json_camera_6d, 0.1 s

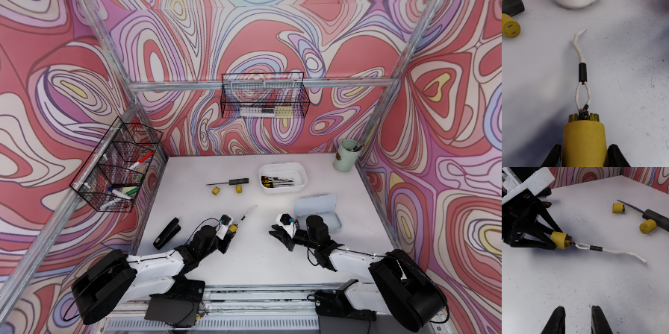R 90 250 816, -85 -7 53, 44 -67 61, 19. L -87 275 881, 54 -17 82, 78 46 -42, 31. Camera 897, -3 -66 -75
{"right": {"position": [0.090, 0.250, 0.816], "rotation": [-0.305, -0.743, -0.596, 0.436, -0.665, 0.606], "gripper": 0.019}, "left": {"position": [-0.087, 0.275, 0.881], "rotation": [0.309, -0.872, -0.379, 0.782, 0.460, -0.422], "gripper": 0.031}}

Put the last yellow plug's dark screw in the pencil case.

{"right": {"position": [0.084, 0.236, 0.808], "rotation": [-0.282, -0.713, -0.642, 0.421, -0.694, 0.585], "gripper": 0.020}, "left": {"position": [-0.033, 0.273, 0.849], "rotation": [0.427, -0.735, -0.527, 0.435, 0.678, -0.593], "gripper": 0.000}}
